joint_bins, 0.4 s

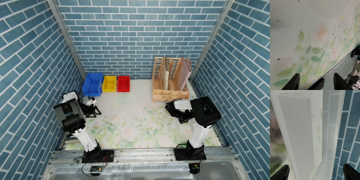R joints 16 105 50 -63 58 32, 233 -381 62, 0 -88 -48, -1 -48 88, 85. L joints 29 104 73 -81 34 36, 255 339 102, -1 -64 -77, 0 -77 64, 53. Camera -165 75 848, 67 -2 -75, -2 -100 1

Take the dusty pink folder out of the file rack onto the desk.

96 88 127 145 78 65 246 128 128 128 128 128 128 150
